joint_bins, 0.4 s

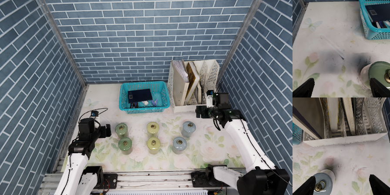R joints 0 66 59 -43 1 0, 320 -306 200, 63 -1 -78, -1 -100 0, 89. L joints 0 41 32 -30 1 -1, 259 305 149, 75 0 -66, 0 -100 1, 89. Camera -125 29 883, 63 1 -78, -1 -100 -2

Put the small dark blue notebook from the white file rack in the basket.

done
